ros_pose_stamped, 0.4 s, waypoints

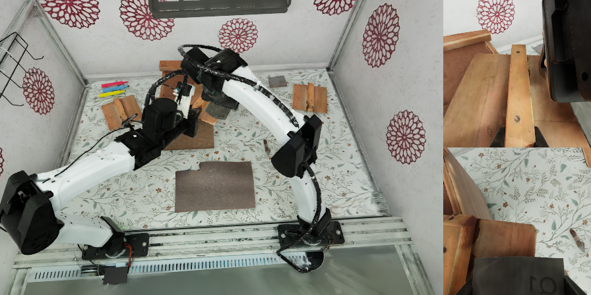R 370 -63 260, 53 -18 -83, -41 -91 -7, 63. L 334 33 250, 80 -48 -37, -51 -86 0, 19. Camera -186 -29 861, 53 -2 -85, -6 -100 -2
right_pose: {position: {x: 0.3704, y: -0.0626, z: 0.2595}, orientation: {x: 0.932, y: -0.212, z: 0.292, w: 0.030}}
right_gripper: {position: 0.0632}
left_pose: {position: {x: 0.3341, y: 0.0329, z: 0.2504}, orientation: {x: 0.798, y: -0.218, z: 0.542, w: 0.150}}
left_gripper: {position: 0.0194}

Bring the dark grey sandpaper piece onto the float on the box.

right_pose: {position: {x: 0.3743, y: -0.0638, z: 0.2519}, orientation: {x: 0.932, y: -0.223, z: 0.286, w: 0.023}}
right_gripper: {position: 0.0572}
left_pose: {position: {x: 0.3323, y: 0.0354, z: 0.2266}, orientation: {x: 0.813, y: -0.227, z: 0.519, w: 0.138}}
left_gripper: {position: 0.0000}
